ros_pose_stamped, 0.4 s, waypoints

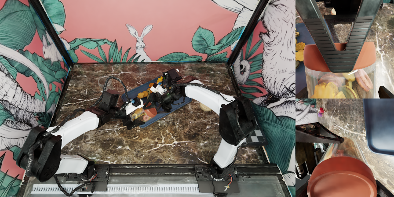R 265 2 163, -21 76 -62, 14 -60 -78, 83. L 250 56 137, 19 -82 -53, -97 -23 1, 92. Camera -139 8 871, 55 1 -83, 0 -100 -2
right_pose: {position: {x: 0.2652, y: 0.0016, z: 0.1625}, orientation: {x: -0.893, y: -0.110, z: 0.064, w: 0.431}}
right_gripper: {position: 0.0828}
left_pose: {position: {x: 0.2503, y: 0.0564, z: 0.1373}, orientation: {x: 0.689, y: -0.541, z: 0.378, w: 0.302}}
left_gripper: {position: 0.0924}

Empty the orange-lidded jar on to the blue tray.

right_pose: {position: {x: 0.2650, y: 0.0018, z: 0.1628}, orientation: {x: -0.893, y: -0.110, z: 0.065, w: 0.432}}
right_gripper: {position: 0.0422}
left_pose: {position: {x: 0.2538, y: 0.0523, z: 0.1278}, orientation: {x: 0.697, y: -0.530, z: 0.379, w: 0.298}}
left_gripper: {position: 0.0934}
